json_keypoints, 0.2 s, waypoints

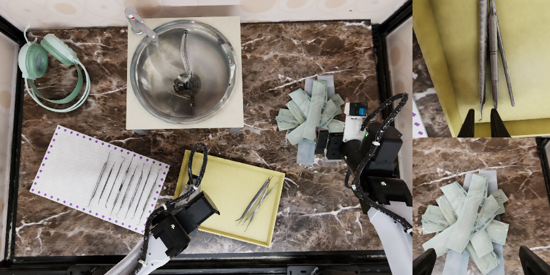R 401 -332 115, 63 0 -78, 1 -100 1, 94. L 184 78 30, 9 -3 -100, -35 -94 0, 16. Camera 282 2 885, 13 1 -99, -1 -100 -2
{"right": {"points": [326.1, -331.9, 208.1, 400.6, -274.6, 114.3, 402.3, -388.6, 115.2]}, "left": {"points": [173.2, 81.0, 149.4, 177.4, 60.5, 29.9, 190.1, 94.6, 30.0]}}

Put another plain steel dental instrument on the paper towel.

{"right": {"points": [326.1, -332.0, 208.2, 400.6, -274.5, 114.4, 402.3, -388.5, 115.2]}, "left": {"points": [173.1, 81.8, 138.5, 176.5, 62.5, 18.7, 189.2, 96.5, 19.1]}}
